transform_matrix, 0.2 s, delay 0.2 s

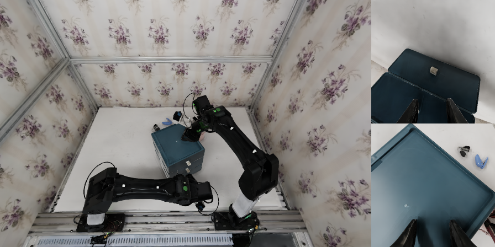R 325 -75 233, 20 55 -81, 94 -35 -1, 41. L 155 -82 101, 63 -5 -77, -44 80 -41, 32. Camera -140 -69 866, 65 -1 -76, -1 -100 0
right matrix: 0.284 0.938 0.198 0.325 0.759 -0.346 0.552 -0.075 0.586 -0.006 -0.810 0.233; gripper: 0.041
left matrix: -0.639 -0.441 0.631 0.155 -0.603 0.796 -0.054 -0.082 -0.478 -0.414 -0.774 0.101; gripper: 0.032

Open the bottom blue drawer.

right matrix: 0.296 0.937 0.187 0.318 0.764 -0.349 0.543 -0.077 0.574 -0.018 -0.819 0.226; gripper: 0.040
left matrix: -0.628 -0.409 0.662 0.181 -0.602 0.795 -0.080 -0.086 -0.493 -0.448 -0.745 0.056
